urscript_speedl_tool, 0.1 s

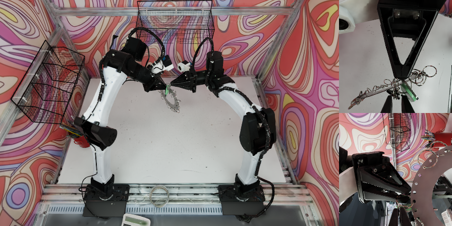R 7 584 547, -98 3 -20, 4 100 -4, 1. L -38 591 538, 67 73 15, 29 -7 -95, 11. Camera 937, -2 83 56, 100 2 0

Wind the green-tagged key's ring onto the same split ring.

speedl(in_tool([-0.004, -0.001, -0.002, 0.00, 0.00, 0.00]), a=5) # right
rq_move(255) # right
speedl(in_tool([0.000, 0.000, 0.000, 0.00, 0.00, 0.00]), a=5) # left
rq_move(227) # left
